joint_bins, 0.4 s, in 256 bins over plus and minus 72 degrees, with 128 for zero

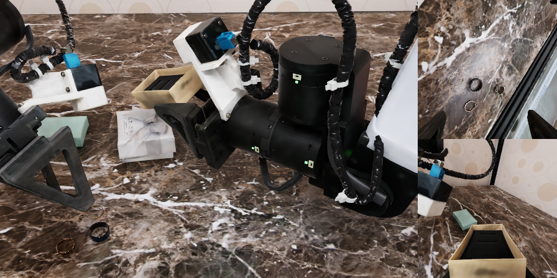R joints 53 109 27 75 2 -12, 266 46 110, 61 78 -11, 78 -59 21, 46. L joints -16 78 41 -56 36 26, 154 161 70, -18 -56 -81, -60 -59 54, 94. Camera -146 9 397, 76 0 -65, 0 -100 -1

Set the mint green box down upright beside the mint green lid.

128 128 128 128 128 128 117 119 151 175 113 121 116 255
